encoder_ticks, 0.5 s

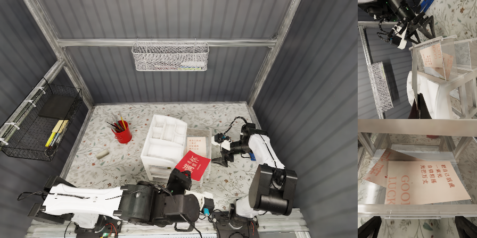R joints -14 85 60 -67 -56 -95, 264 -221 168, 16 82 -55, 98 -17 3, 96. L joints -96 92 97 -56 -52 46, 98 -87 324, 75 -45 -48, -40 26 -88, 2. Camera -118 -56 886, 63 -1 -77, -2 -100 -1
1891,3011,2734,1284,1410,966,96,959,3098,3150,1414,1452,2575,2

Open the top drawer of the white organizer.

1817,3098,2883,1083,1462,827,97,959,3098,3150,1414,1452,2575,0
